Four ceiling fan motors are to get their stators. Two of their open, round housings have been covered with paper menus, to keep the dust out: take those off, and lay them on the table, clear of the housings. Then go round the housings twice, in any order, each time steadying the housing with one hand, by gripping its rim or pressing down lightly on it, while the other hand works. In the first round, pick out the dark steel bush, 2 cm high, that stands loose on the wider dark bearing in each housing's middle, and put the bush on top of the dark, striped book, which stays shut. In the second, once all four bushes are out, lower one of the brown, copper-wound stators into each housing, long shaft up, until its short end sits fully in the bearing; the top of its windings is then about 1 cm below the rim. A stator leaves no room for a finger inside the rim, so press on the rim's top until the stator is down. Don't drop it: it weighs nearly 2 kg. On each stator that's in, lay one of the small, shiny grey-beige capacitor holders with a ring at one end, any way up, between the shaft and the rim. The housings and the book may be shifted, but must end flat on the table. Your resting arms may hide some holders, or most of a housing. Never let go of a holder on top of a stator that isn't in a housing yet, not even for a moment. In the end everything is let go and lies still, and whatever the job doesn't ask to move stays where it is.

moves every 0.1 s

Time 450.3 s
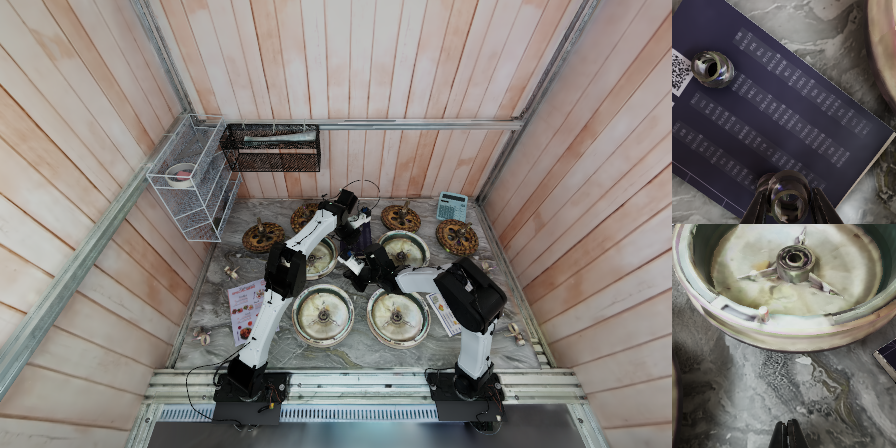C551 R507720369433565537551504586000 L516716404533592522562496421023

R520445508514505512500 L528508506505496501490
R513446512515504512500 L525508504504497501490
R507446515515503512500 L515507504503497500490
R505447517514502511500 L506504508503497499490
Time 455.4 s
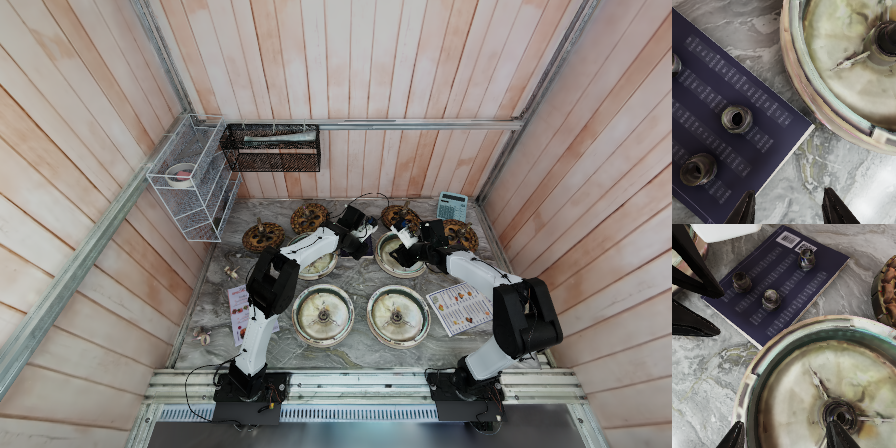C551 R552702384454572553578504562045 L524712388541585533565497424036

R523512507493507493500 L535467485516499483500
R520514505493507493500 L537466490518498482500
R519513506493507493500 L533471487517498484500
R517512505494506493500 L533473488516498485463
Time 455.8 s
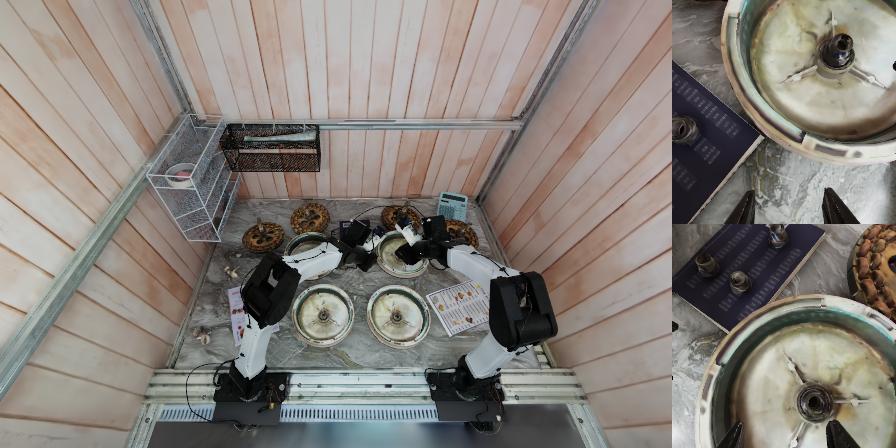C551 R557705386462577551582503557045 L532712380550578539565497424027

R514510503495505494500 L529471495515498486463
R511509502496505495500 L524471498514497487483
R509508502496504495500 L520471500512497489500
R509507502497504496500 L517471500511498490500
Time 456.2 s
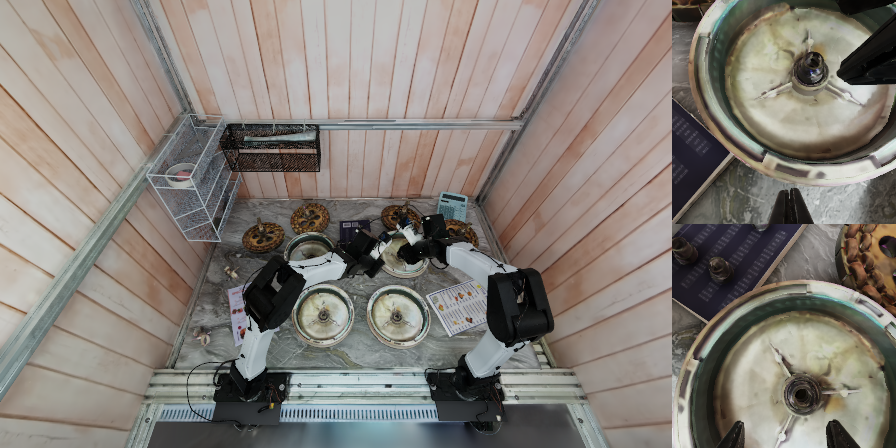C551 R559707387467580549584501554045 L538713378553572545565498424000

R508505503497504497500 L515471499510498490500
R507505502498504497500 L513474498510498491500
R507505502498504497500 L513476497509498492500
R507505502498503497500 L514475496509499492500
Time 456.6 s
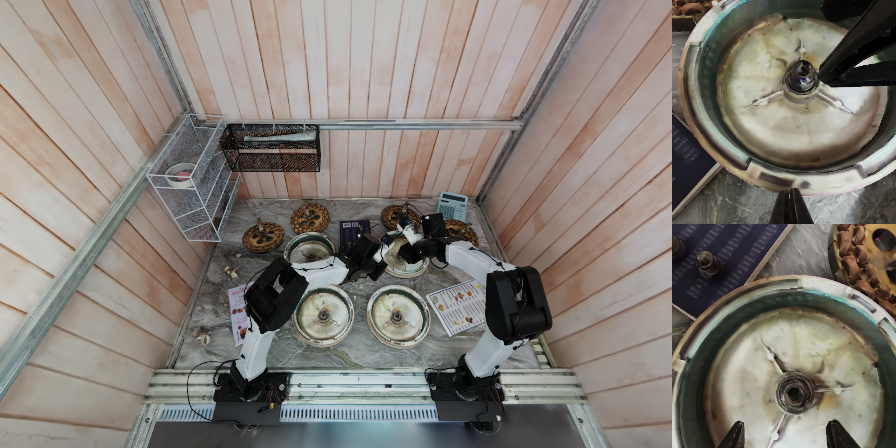C551 R560708387469582549585500553045 L540713377555569548566499425000

R506504501497503498500 L513474497508499492500
R505503501498503499500 L509475499507499493500
R504503500498503499500 L506475501507499493500
R504503500 L505476501506499494500
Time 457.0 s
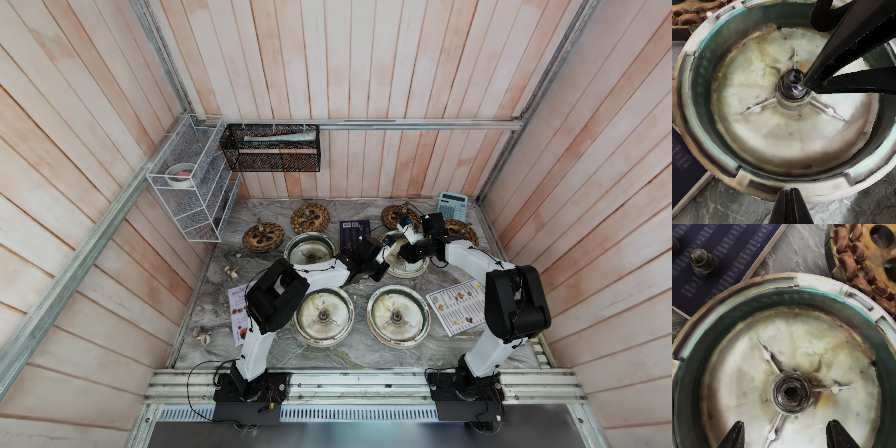C551 R561708388470582549585500553045 L542712376556567549566499425000

R503503500 L505476500506500494500
R503503500 L505476500506500495500
R503502500 L505478500505500495500
R502501500 L505483500504500496500
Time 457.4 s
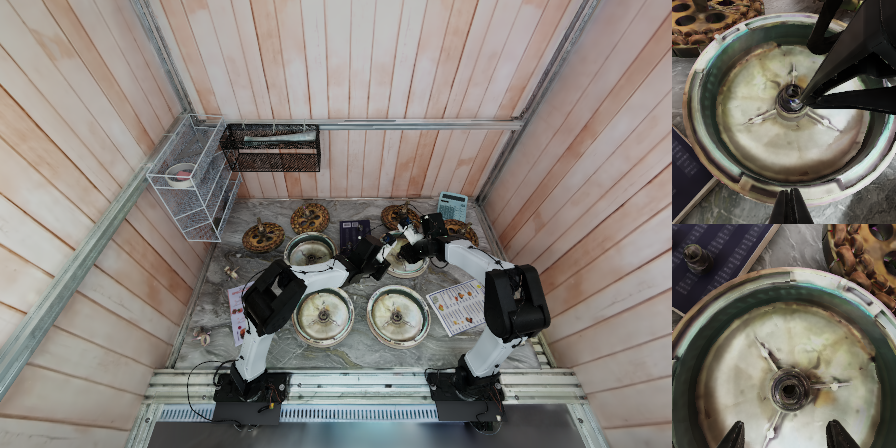C551 R561709388472583548586500551045 L543708376558563552566500425000

L502492500
hold
L498504499
L499503500
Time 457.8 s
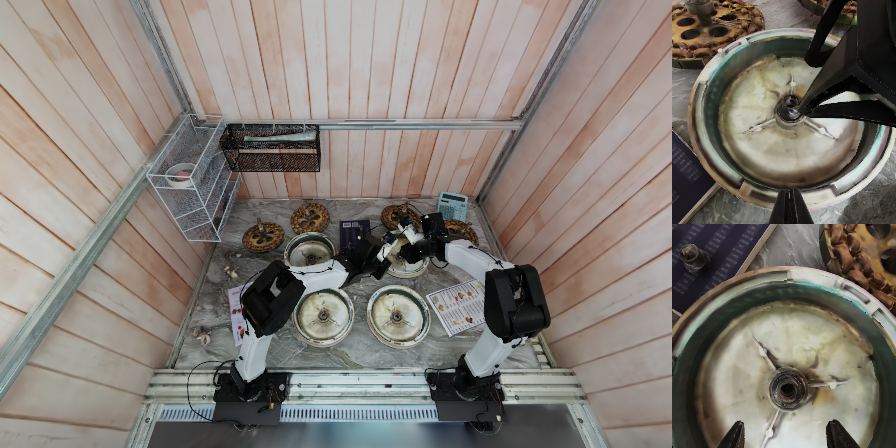C551 R562709388472583548586500551045 L543706376559561553566500425000

L500502500
L500502500
L500502500
L500502500
L500502500
hold
L500502500
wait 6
R499509503 L505509500
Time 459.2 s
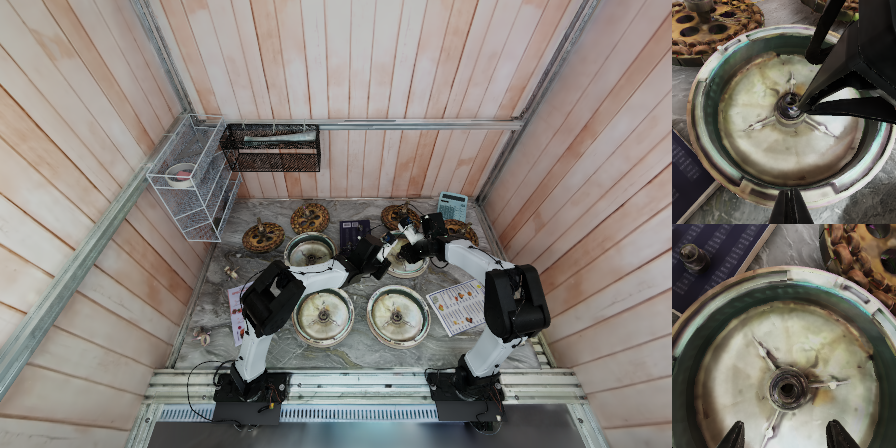C551 R562709388472583548586500550045 L543706376559561552566500425000

R499517505 L509515499
R499522507 L512520498
R499516505 L511517499
R498514504 L508512501
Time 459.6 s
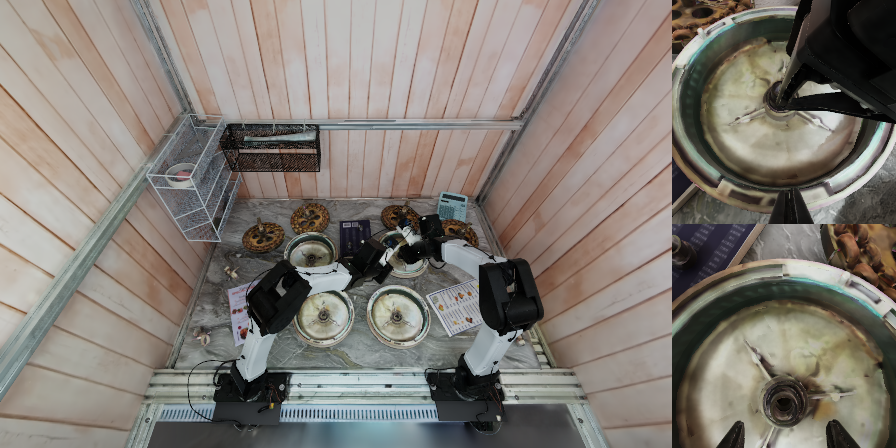C551 R561714390472583548586500550045 L545712375558563551566500425000

R498514502 L505506504
R498516500 L504505504
R499515498 L503507503
R498513497 L503509502
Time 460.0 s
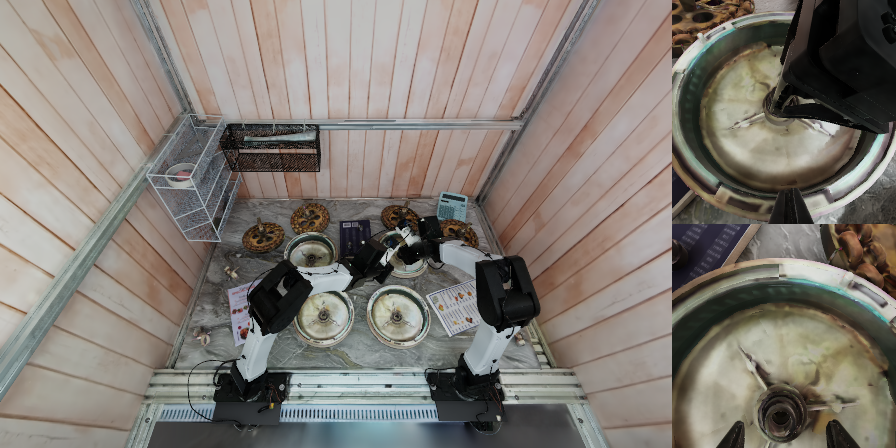C551 R561717391472583548586500550045 L546711375559562552566500425000

R498512498 L502511502
R498514498 L501512501
R498516498 L501513501
R498515497 L501512501
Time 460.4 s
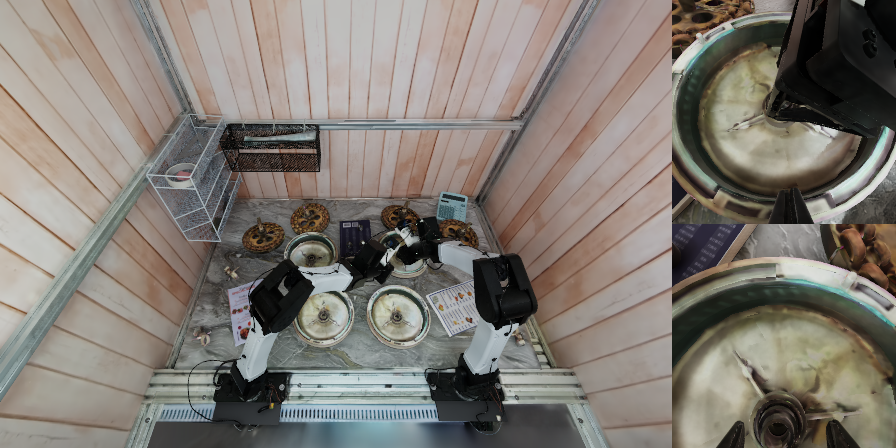C551 R561719392472583549586500550045 L546712376559561552566500425000

R498511496 L500512500
R499508495 L500511500
R499507495 L500510500
R500507495 L499511499
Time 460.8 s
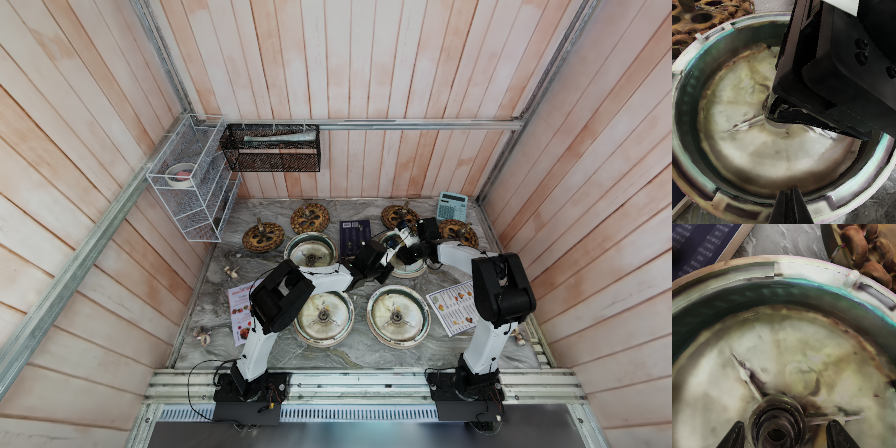C551 R561720393472583549586499550045 L546712376560561552566500425000

R499507494 L499511499
R500506495 L499510499
R500503498 L499508499
L499505499
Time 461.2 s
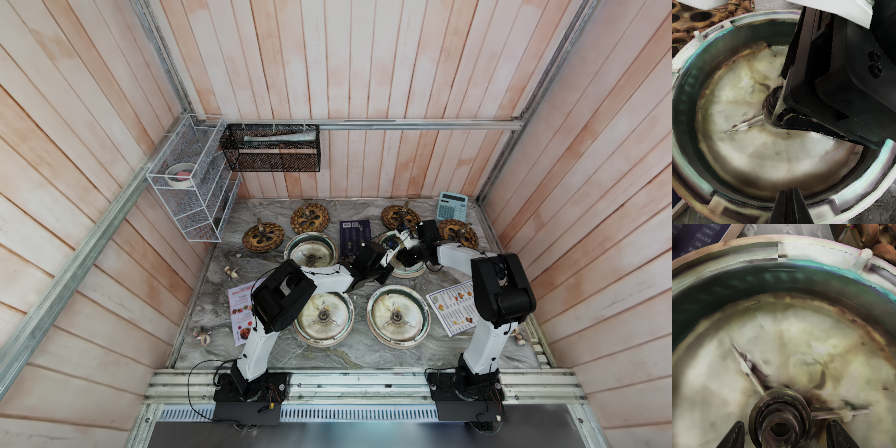C551 R561721391472583548586500550045 L546714376560560553566500425000

L498505498
L498505498
L498505498
L498505498
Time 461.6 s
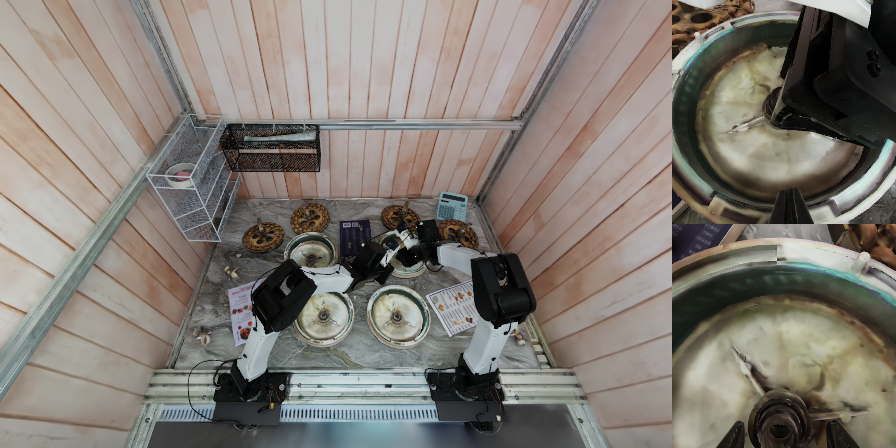C551 R561721392472583548586500550045 L547714376560560553566500425000

L498505498
L498505498
L498505498
L498505498
L498505498
L498505498
L498505498
L498505498
L498504498
L498504498
L498504498
L498504498
L498504498
R500500499500500500460 L498504498
R500500499500500500460 L499504498
R500500499500500500475 L499503499
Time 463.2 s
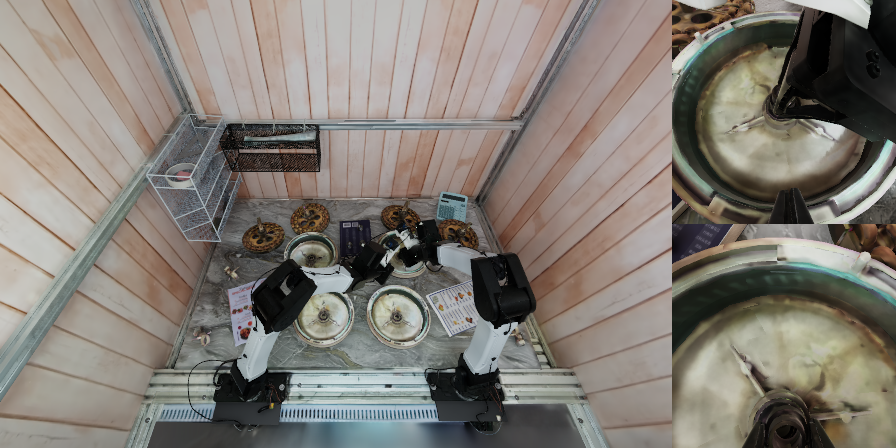C551 R561721391472583548587500550023 L547714376560560553566500425000

R500500499500499500478 L499503499
R500500499500500500478 L499503499
R500500499500500500478 L499503499
R500493499 L499502499
R500486499 L499502499
R500472500 L499502499
R500458500 L499502499
R498450514501499501490 L499502499
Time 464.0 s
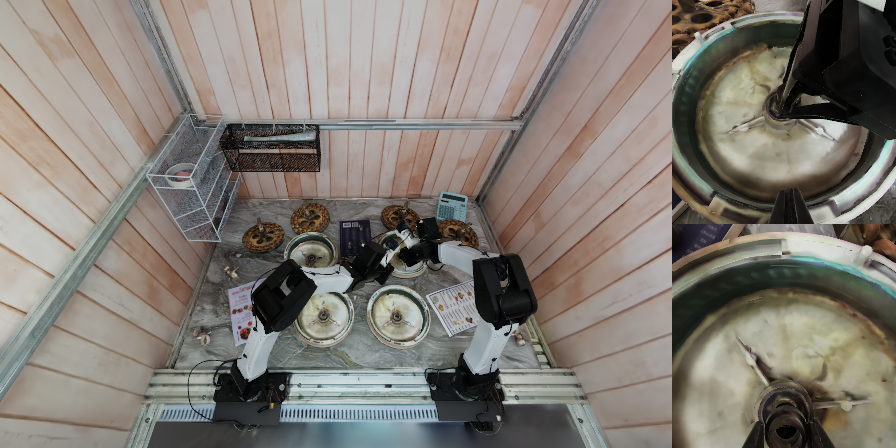C551 R561718391473585545586501550023 L547714376560560553566500425000

R495445527502498502490 L499502499
R496456527502497503490 L499502499
R490470525499497502490 L499502499
R485485521494496502490 L499503499
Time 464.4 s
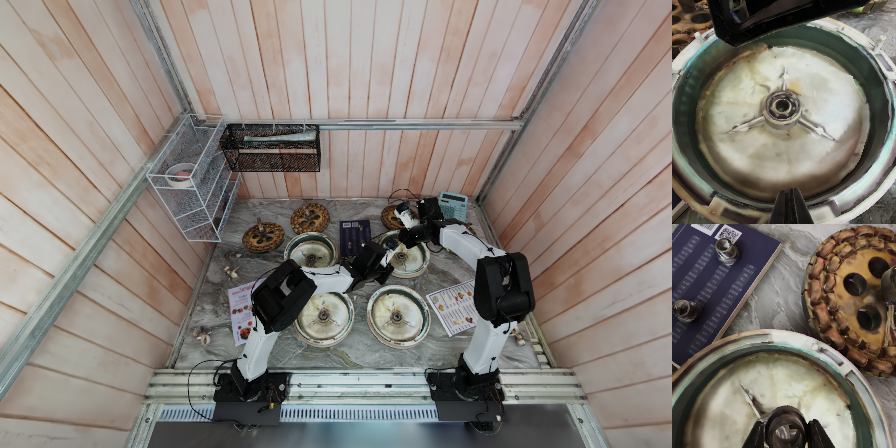C551 R559704400471582550586500551023 L547714376560560553566500425000

R483487522494497501490 L499502499
R475485522496497502490 L499503499
R467485518497498502490 L499502499
R466488517498499502490 L499502499
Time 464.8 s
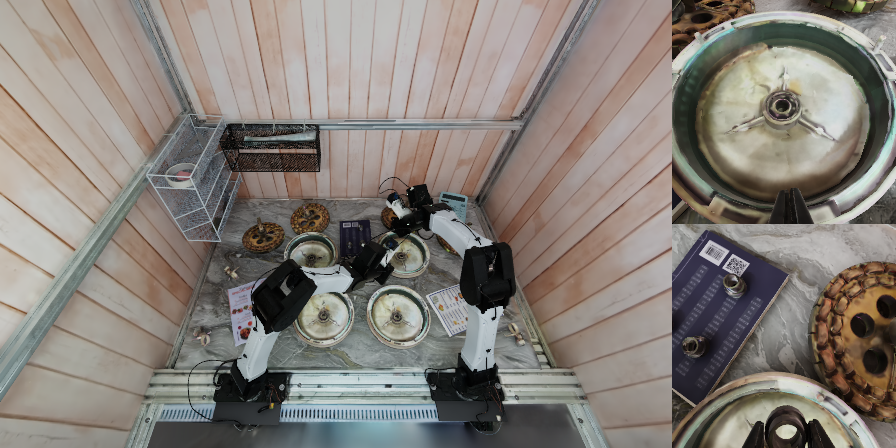C551 R551701409469584545584502554023 L547714376560560553566500425000

R464495516 L499502499
R465501515 L499502499
R466503516499502499490 L499502499
R465507515499503499490 L498494498
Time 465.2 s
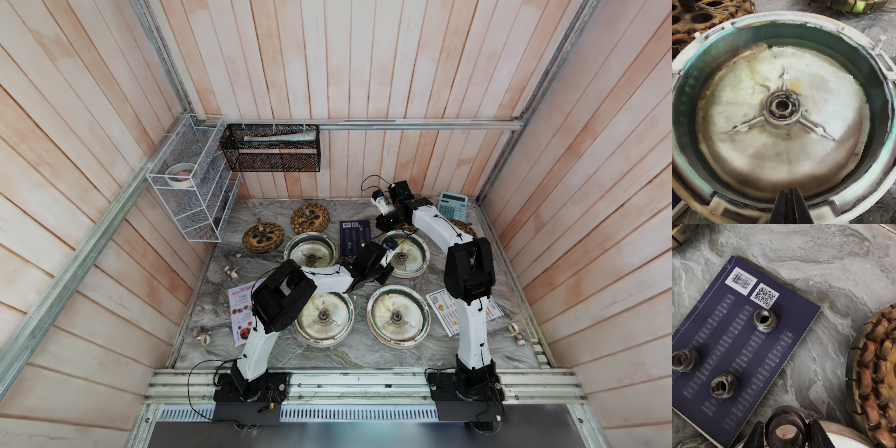C551 R540703413468584543584504555023 L547714376560560553566500425000

R465509514500503499490 L497485497
R465510513501504499490 L496477496
R465514512502504499490 L483475490500498500500
R465515512503504499490 L472474485502497498500
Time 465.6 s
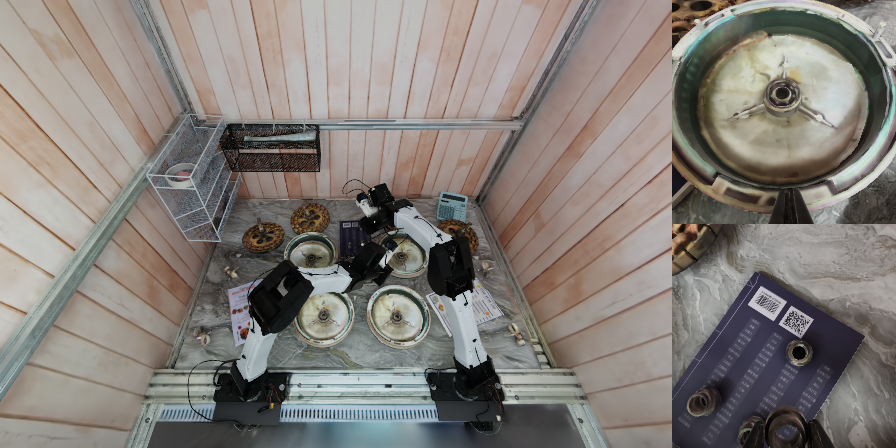C551 R527709415470586542584503554023 L545714375558563552567500425000

R467515512503504500490 L465473484504495496500
R470514513505505501490 L466465492507494493500
R473512513507505501490 L473449504512492488500
R476510512507505501490 L480440510515492485500
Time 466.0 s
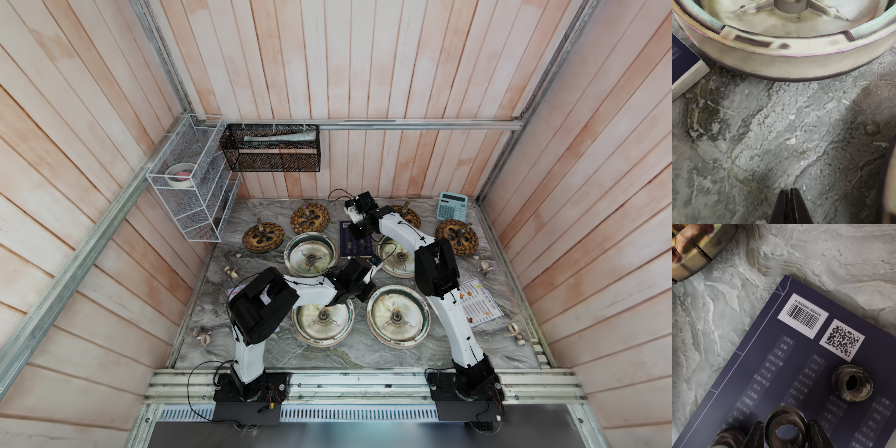C551 R516718415472586542585501553023 L527721362549573548569501428000

R481505512507504502490 L487440516516493484500
R489503513506503502490 L491442522515493484500
R495498513506503502490 L495444524514493485500
R499498513506503502490 L496444525514494485500
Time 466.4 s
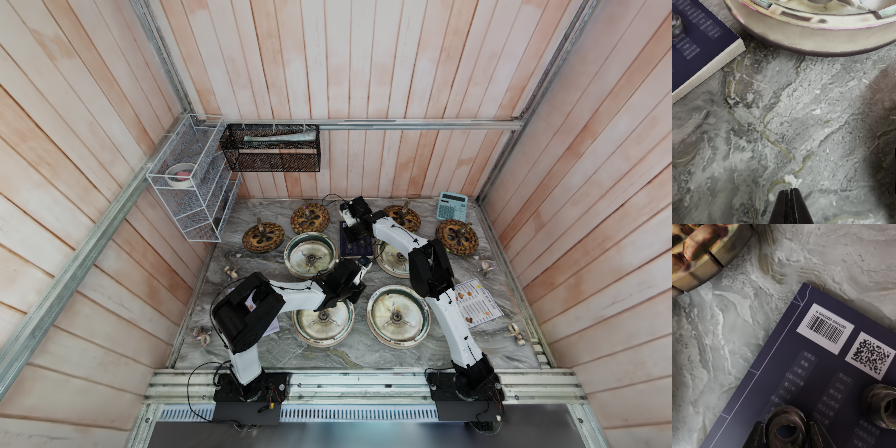C551 R512721416472585545585500552023 L519719361547571552573501432000

R500500511504502501490 L499445524513494486500
R501503508503502501490 L501446523513495486500
R501502507503502501490 L502448523513496487500
R501503507 L501451521512496488500
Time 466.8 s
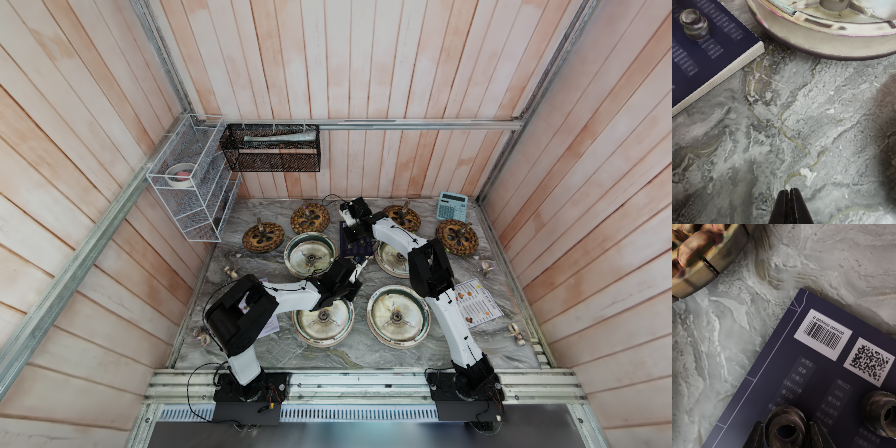C551 R512722416472584546586500551023 L516717362546570554575501434000

R501503507 L501451521512496488500
R501501507 L501452520512496488500
R501500507 L502453520512497488500
R501501506 L504454519512497489500
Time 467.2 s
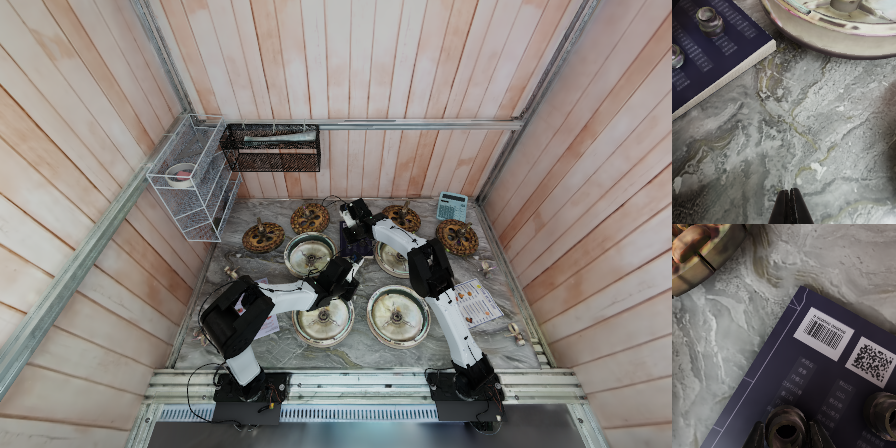C551 R512723417472584547586500551023 L514716362546570555577501436000

R501499506 L507454519512498489500
R501499506 L509454519512498489500
R501499506 L509454519512498489500
R501500505 L509454519512498489500
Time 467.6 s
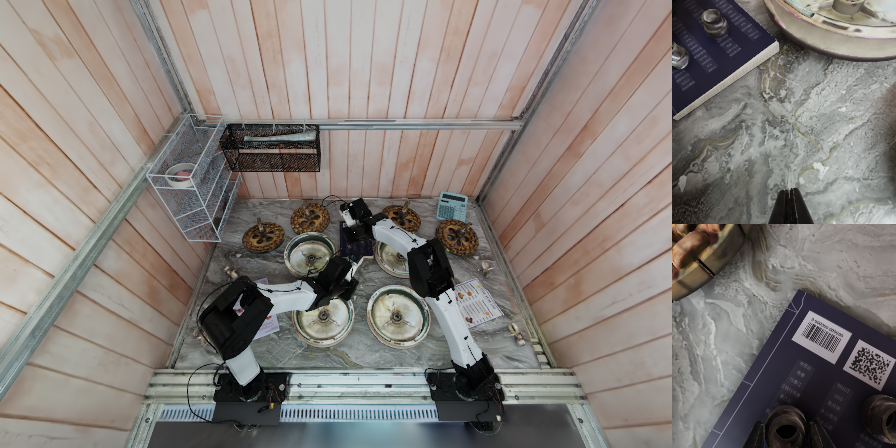C551 R512723417472583548586500551023 L513714363546569556577501436000

R501500504 L509457518512499489500
R501500503 L510466516510499491500
L509477512507500493500
L507486507504500496500
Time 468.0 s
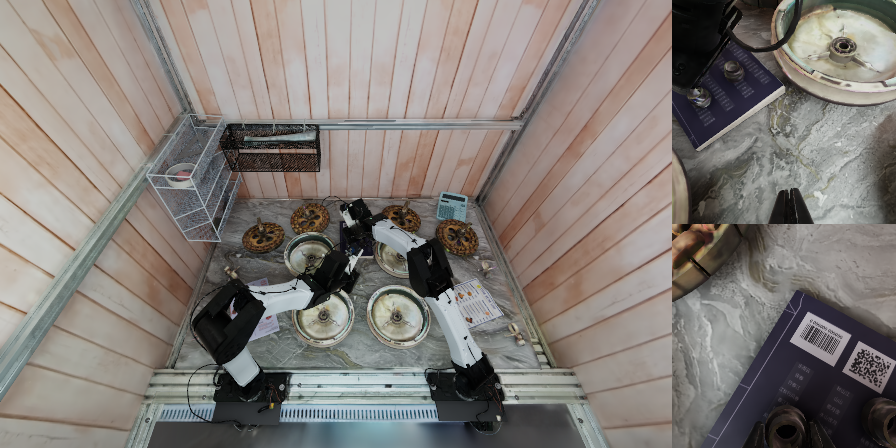C551 R512723418473583548586499550023 L515706367550560562578500437000

R499498501 L504494503
R499498501 L501498501
R499498501
R499498501
R500498501
R500498501
R500498501
R499498501
R499498501
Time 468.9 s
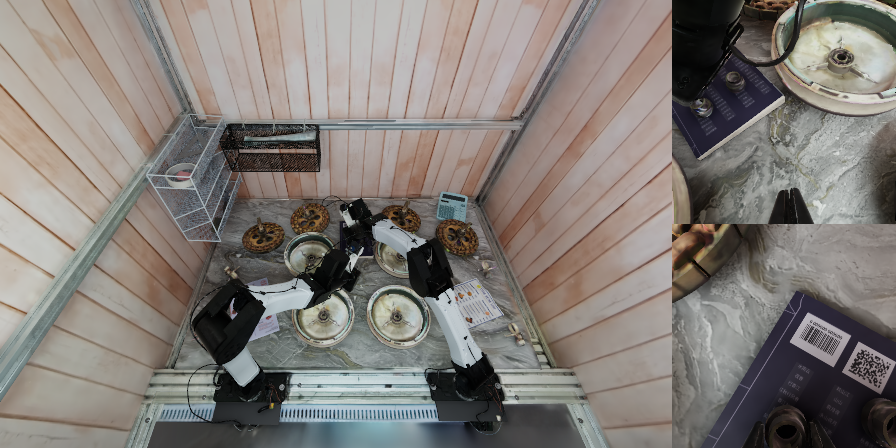C551 R511723418472583548586499550023 L516704367551559563578500437000

L500502499
hold
L500502499
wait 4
R500500499499499500516 L486498503498497501540
R500500499499499500516 L472495508497494501540
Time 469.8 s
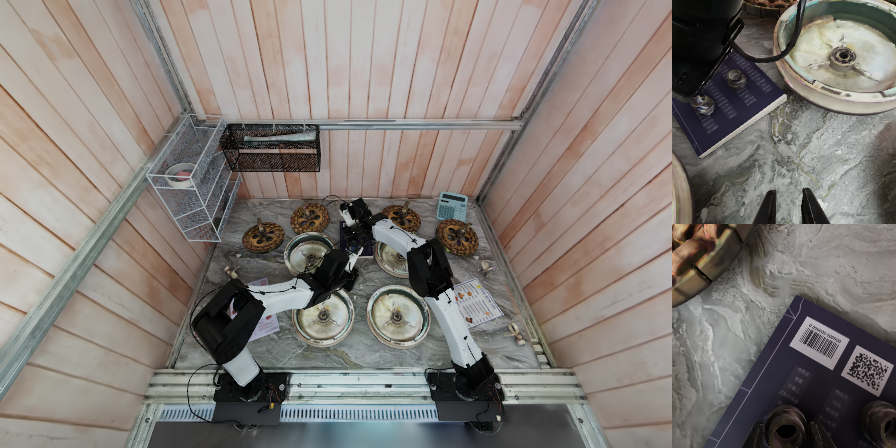C551 R511722418472583549586499550031 L514705368550559563579500439025

R500500499499499499514 L467493509497493501536
R502491494 L463491510496492501512
R505481490 L464494508494493502507
R505476489 L468499506493494502500
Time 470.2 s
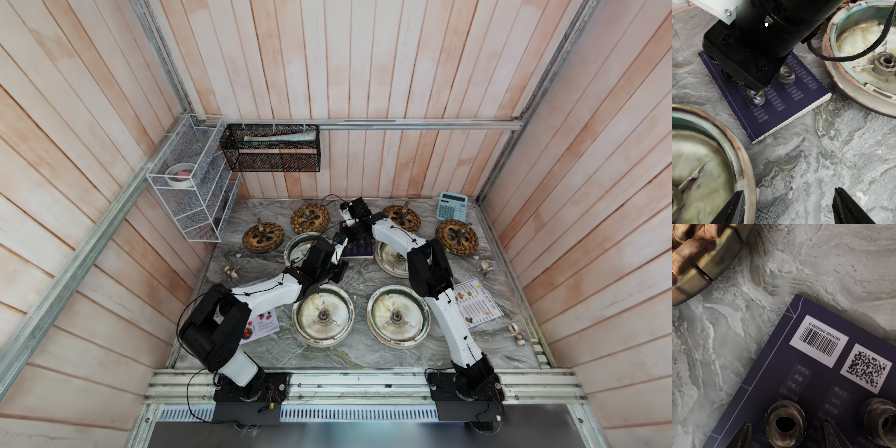C551 R512723417473584547586499550038 L502701373542561567585499447048

R505467480501499501500 L467497508493493502500
R504456471504498503500 L466496509493493502500
R504452469506497504500 L469496509494494501500
R497453467508496506500 L468496509494494501500
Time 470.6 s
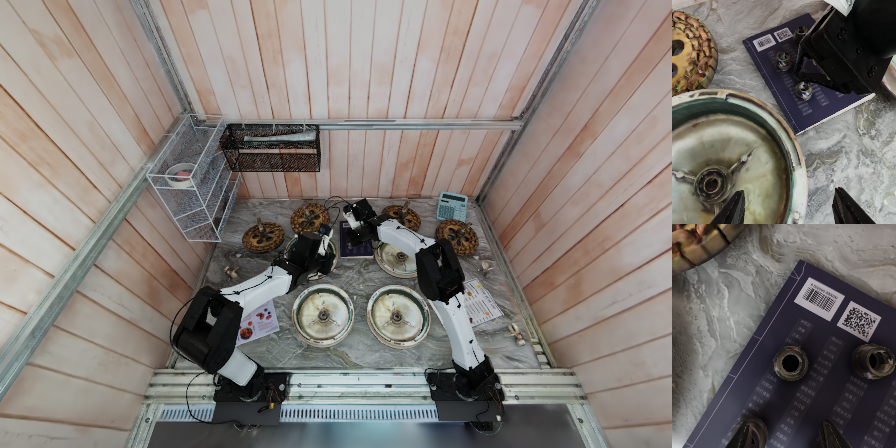C551 R515716409473584546586500551038 L491699378535565567590497456048

R493461465509495507500 L470497508494495502500
R495471460507495506500 L470497508493494502500
R494473459508495506500 L469496509494494502500
R493472460509495507500 L469497509493495502500
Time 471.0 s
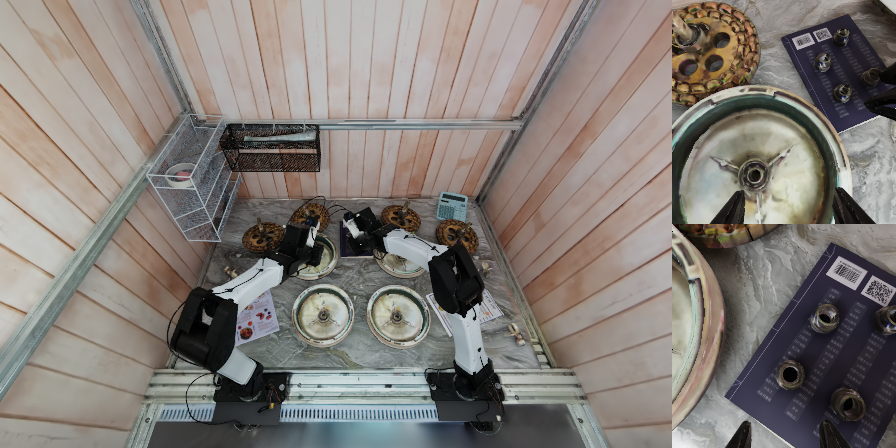C551 R515712396469582547583500556038 L480696383528568567594496465048

R492472459510495508500 L468500508493495502500
R493474473508497508500 L479503504494497502500
R493476473508498508500 L481506504493498503500
R494478470508498508500 L479508505492498503500
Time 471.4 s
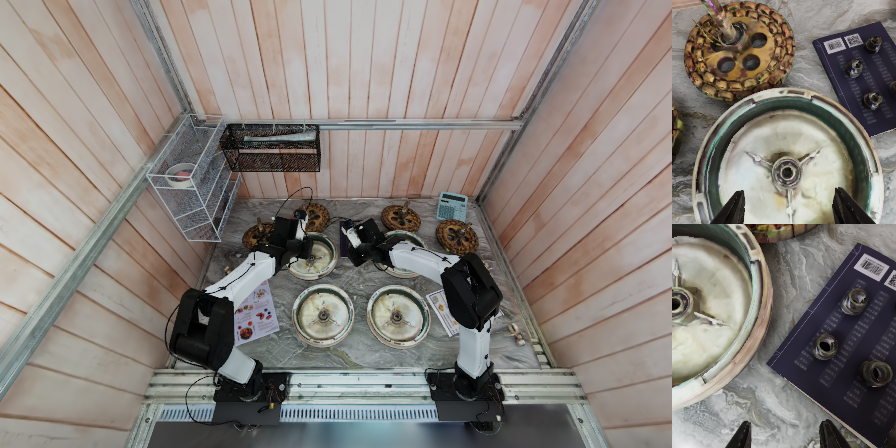C551 R513709385463578550581501559038 L472693387523571567596495472048

R495481458508497507500 L472506509492496503500
R494480468507497506500 L477509506493497503500
R494478471508498507462 L479510505492497503500
R496480470508498507462 L478511506491497503500
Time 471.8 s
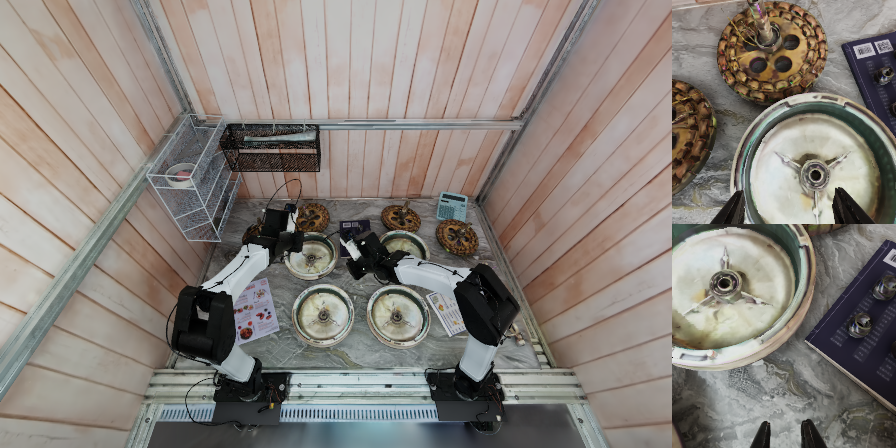C551 R511706374457575551578501563016 L464692390518573566597495478048

R499484459508498506484 L472509510491495502500
R497484468507498506500 L477509506493497502500
R496483469507498506500 L479510505492497502500
R497484469508499507500 L478511506491497502500
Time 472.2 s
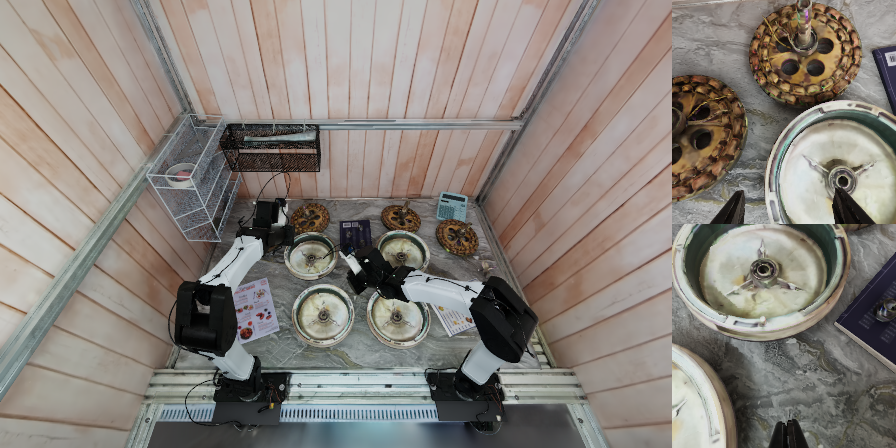C551 R509705362453572552575501567000 L456690394513575564599496485048

R499487460507499506500 L473509510491496502500
R498486468506499506500 L478511506492497502500
R498485470507499507500 L479512505491497502500
R500488469507500507500 L478512506491497502500
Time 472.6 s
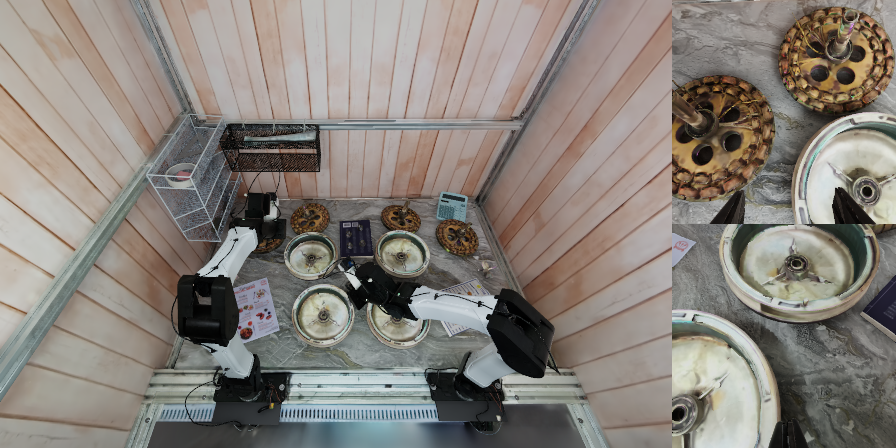C551 R508704349448567553572501570000 L447689399508578562600496493048

R501491460507499506500 L472511510491495502500
R499490469506499506500 L477512506492497502500
R500490472506500507500 L478514506491497502500
R501492470506501507500 L477514508491496502500
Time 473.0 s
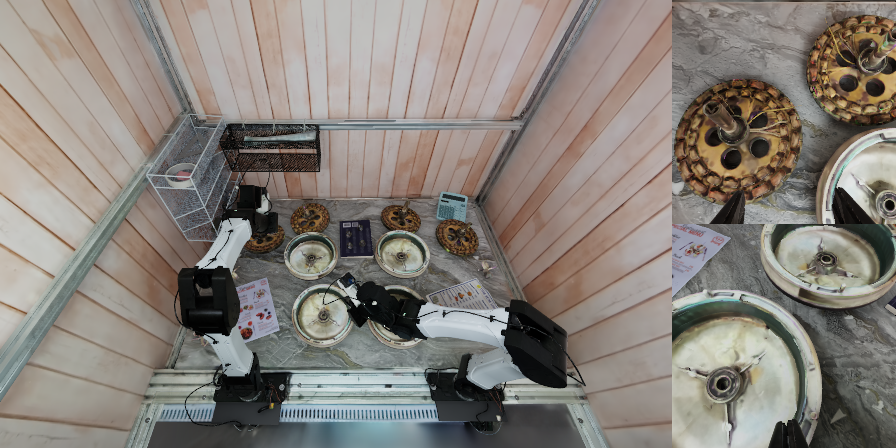C551 R506703337444564553568500573000 L439688403503580559600496499048

R502495464507500507500 L473514512491495502500
R501493471506500507500 L477515507491496502500
R502495480505502507500 L481517505491497502500
R503496484505503506500 L485519504491498502500
